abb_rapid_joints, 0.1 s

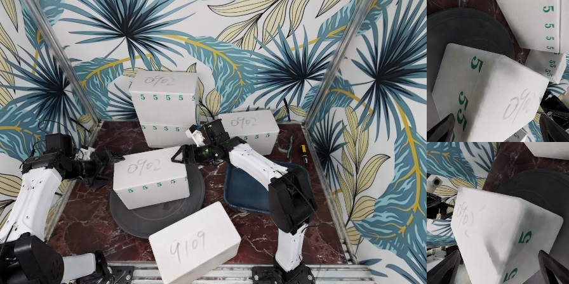R joints 32 108 87 -25 -42 25, 356 50 197, 7 84 -54, 43 -52 -74, 94. L joints 16 74 66 -57 38 -35, 303 281 215, 47 -51 -72, 48 -54 69, 93. Camera -109 -55 877, 63 -1 -78, 0 -100 2
T_ROB_R: MoveAbsJ [31.8,107.7,86.6,-25.3,-41.8,25.3], vmax, fine, tool0;
T_ROB_R: g_MoveTo 93.8;
T_ROB_L: MoveAbsJ [16.4,73.7,66.3,-57.5,38.2,-35.3], vmax, fine, tool0;
T_ROB_L: g_MoveTo 93.3;

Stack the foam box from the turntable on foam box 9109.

T_ROB_R: MoveAbsJ [33.1,105.6,85.2,-29.3,-39.0,25.1], vmax, fine, tool0;
T_ROB_L: MoveAbsJ [16.0,77.4,68.5,-56.1,39.1,-36.1], vmax, fine, tool0;
T_ROB_L: g_MoveTo 93.8;
